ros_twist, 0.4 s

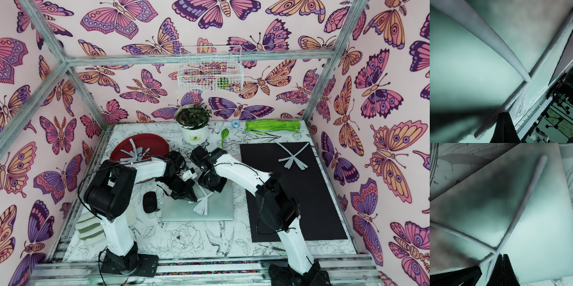R 297 30 59, 5 7 -100, -38 -92 -8, 0. L 256 101 30, -23 -64 -74, -1 -76 65, 0. Camera -102 -29 881, 62 6 -78, 8 -100 -2

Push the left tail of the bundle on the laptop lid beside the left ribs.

right_twist: {linear: {x: 0.111, y: -0.004, z: -0.011}, angular: {x: 0.10, y: -0.03, z: 0.00}}
right_gripper: {position: 0.000}
left_twist: {linear: {x: 0.000, y: 0.000, z: 0.000}, angular: {x: 0.00, y: 0.00, z: 0.00}}
left_gripper: {position: 0.000}
